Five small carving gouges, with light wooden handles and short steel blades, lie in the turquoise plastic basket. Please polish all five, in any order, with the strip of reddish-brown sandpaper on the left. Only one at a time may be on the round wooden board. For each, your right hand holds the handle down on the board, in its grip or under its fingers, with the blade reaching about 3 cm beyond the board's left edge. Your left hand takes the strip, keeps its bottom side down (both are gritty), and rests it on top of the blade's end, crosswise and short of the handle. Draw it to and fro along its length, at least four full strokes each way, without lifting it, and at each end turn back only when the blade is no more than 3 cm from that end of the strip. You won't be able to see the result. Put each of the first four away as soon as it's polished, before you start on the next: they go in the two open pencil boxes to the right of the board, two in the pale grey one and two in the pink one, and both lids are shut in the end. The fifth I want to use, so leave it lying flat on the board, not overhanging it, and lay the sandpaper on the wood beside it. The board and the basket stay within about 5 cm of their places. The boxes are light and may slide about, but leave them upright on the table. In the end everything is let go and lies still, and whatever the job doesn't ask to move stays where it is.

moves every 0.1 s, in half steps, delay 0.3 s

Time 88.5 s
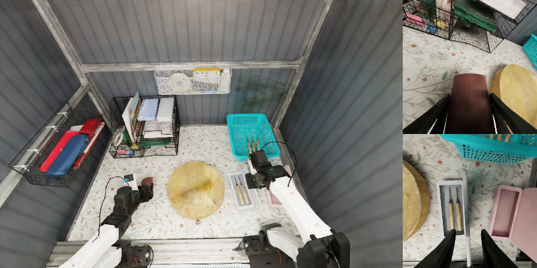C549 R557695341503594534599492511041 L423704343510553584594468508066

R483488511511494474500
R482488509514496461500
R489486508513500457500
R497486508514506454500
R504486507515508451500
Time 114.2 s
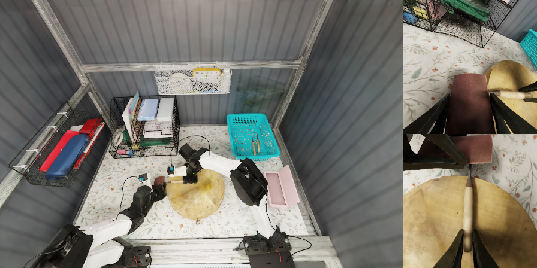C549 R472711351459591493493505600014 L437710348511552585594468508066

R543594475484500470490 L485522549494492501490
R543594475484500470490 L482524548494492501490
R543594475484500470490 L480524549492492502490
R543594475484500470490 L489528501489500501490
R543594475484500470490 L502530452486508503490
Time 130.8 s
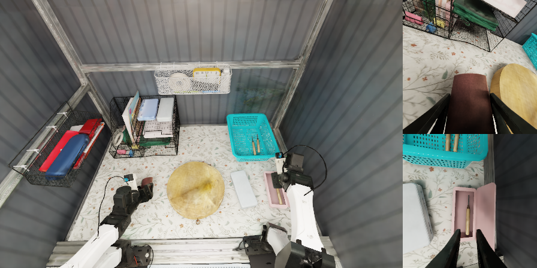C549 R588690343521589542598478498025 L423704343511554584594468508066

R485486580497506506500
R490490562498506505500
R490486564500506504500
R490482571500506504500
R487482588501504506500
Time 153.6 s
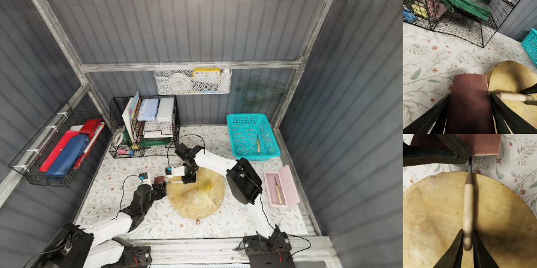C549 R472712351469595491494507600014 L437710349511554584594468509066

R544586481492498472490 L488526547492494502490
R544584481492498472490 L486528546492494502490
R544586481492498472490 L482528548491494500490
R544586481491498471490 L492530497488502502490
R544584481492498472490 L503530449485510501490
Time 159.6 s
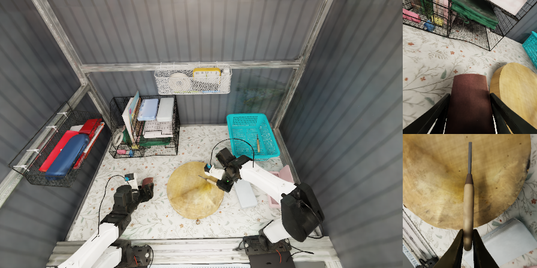C549 R520703339474596507550508586014 L424704343512555583594468507066

R587492490505540497490
R590494487504540495490
R586496487504538495490
R586494484504538495490
R590496482502540495490
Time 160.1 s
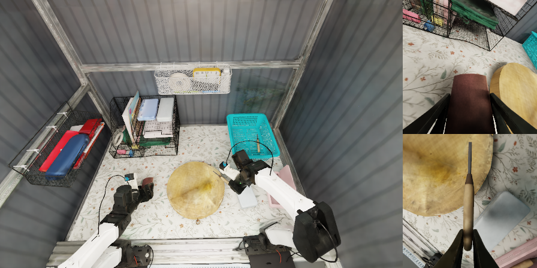C549 R535701338476596515570506571014 L424704343512555583594468507066

R584496483502538495490
R587498481502538495490
R588500479502538495490
R582502480502534495490
R580508481502532495490
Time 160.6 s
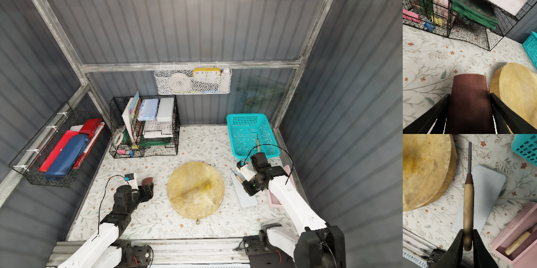C549 R551700336482596521586504552014 L424704343512555583594468507066

R582514480502532495490
R574516482502530495490
R572522487504530495490
R568524492504528495490
R568526496506528495490
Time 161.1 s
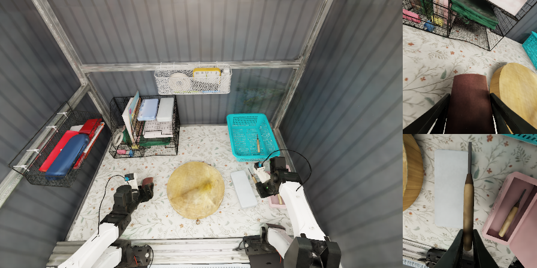C549 R567701333490597524596504527014 L424704343512555583594468507066

R545516504507518496490
R538516507507514496490
R535518506507514496490
R538520503506514495490
R533516503506512495490
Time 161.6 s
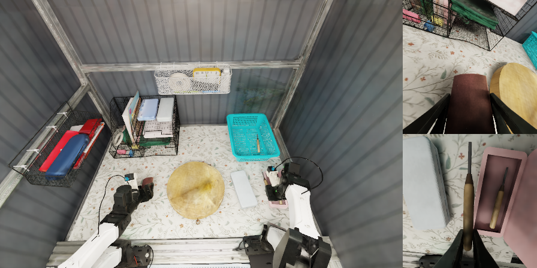C549 R578706330495597524600503509014 L424704343512555583594468507066

R530512505506510495490
R528510506506510495490
R527512504504510495490
R526512502504510495490
R525510500504510495490
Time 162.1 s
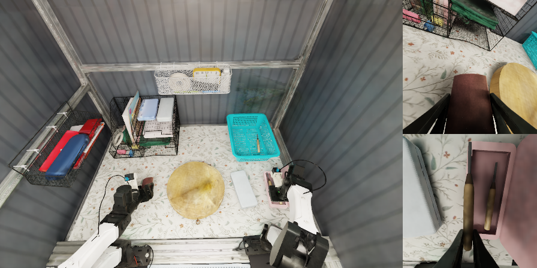C549 R583709330497597526600502501014 L424704343512555583594468507066

R521508501504508495490
R516504501504506495490
R512504501503504496490
R512502501
R511502499
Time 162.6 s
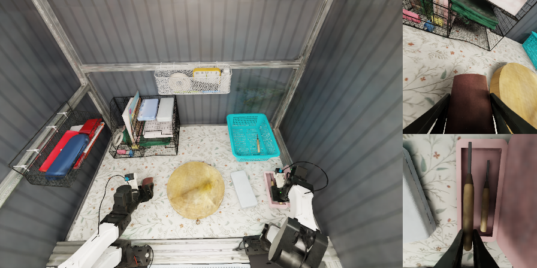C549 R586711330499596526600502496014 L424704343512555583594468507066

R511500499503504496490
R509500500
R506500499
R504498500
R504498500
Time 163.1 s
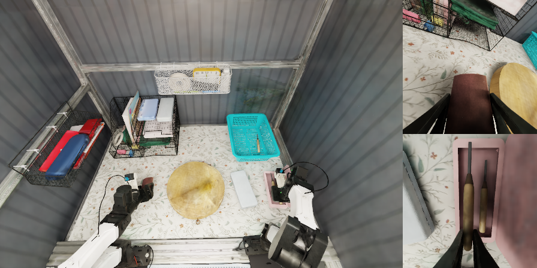C549 R586711330499596526600502495014 L424704343512555583594468507066

hold
hold
hold
hold
R503506501
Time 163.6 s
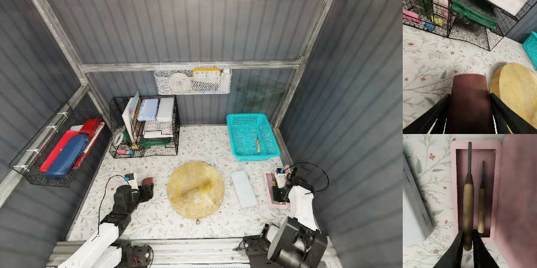C549 R587711330501596527600501495014 L424704343512555583594468507066

R505512502500498500490
R505520502
R504528503
R500532504
R500534504
R501532506
R501532506
R502520508
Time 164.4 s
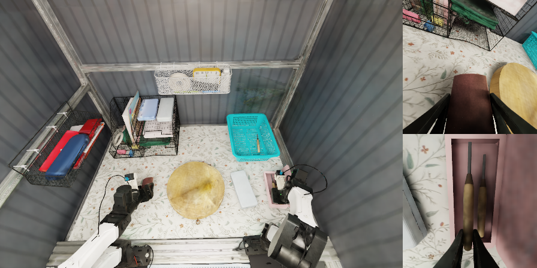C549 R588716330501596527600500495014 L424704343512555583594468507066

R502510508
R502504508500498500514
R500504504500498500512
R499504503499498503510
hold
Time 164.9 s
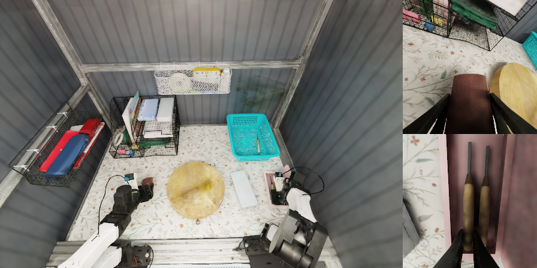C549 R588720330501596527600500495014 L424704343512555583594468507066

hold
hold
R498468501
R498438501
R500402504
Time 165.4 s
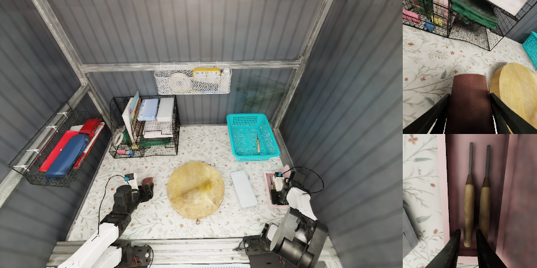C549 R588721330501596527600500496025 L424704343512555583594468507066

R498382501504502503500
R492370493503502505506
R486368482501502511506
R507396487500500513509
R529428499498500514506
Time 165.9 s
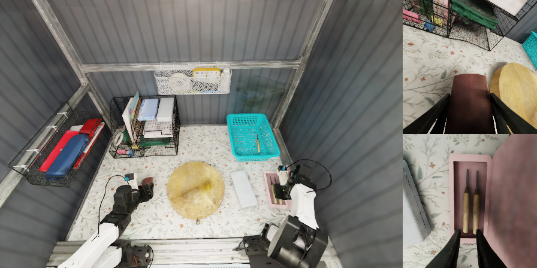C549 R590706333503595531600498496026 L424704343512555583594468507066

R539458505498498514500
R547480516500496513505
R556486525505494509505
R567490533505494506500
R546492528506494503500
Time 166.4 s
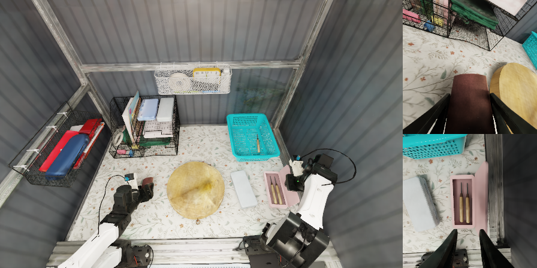C549 R598688335500594533600503492037 L424704343512555583594468507066

R532514526508494503500
R519536524508494503500
R503562519506496503500
R489584513
R487558509504498500466
